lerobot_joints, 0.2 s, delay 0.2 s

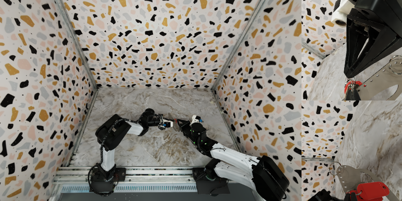R joints 36 58 18 22 11 79, 287 -133 156, 87 39 -31, -16 -37 -92, 2. L joints -42 108 48 49 39 49, 288 -89 152, 16 -98 -15, -76 -2 -66, 2. Camera -144 77 874, 64 -3 -76, -1 -100 3
{"right_j1.pos": 36.3, "right_j2.pos": 58.5, "right_j3.pos": 17.7, "right_j4.pos": 22.3, "right_j5.pos": 11.3, "right_j6.pos": 78.6, "right_grip.pos": 2, "left_j1.pos": -41.7, "left_j2.pos": 108.3, "left_j3.pos": 48.1, "left_j4.pos": 48.5, "left_j5.pos": 39.2, "left_j6.pos": 48.8, "left_grip.pos": 2}

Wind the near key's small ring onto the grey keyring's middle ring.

{"right_j1.pos": 19.9, "right_j2.pos": 60.4, "right_j3.pos": 22.2, "right_j4.pos": 13.2, "right_j5.pos": -22.5, "right_j6.pos": 71.0, "right_grip.pos": 0, "left_j1.pos": -41.7, "left_j2.pos": 108.3, "left_j3.pos": 47.3, "left_j4.pos": 48.4, "left_j5.pos": 39.0, "left_j6.pos": 49.0, "left_grip.pos": 0}
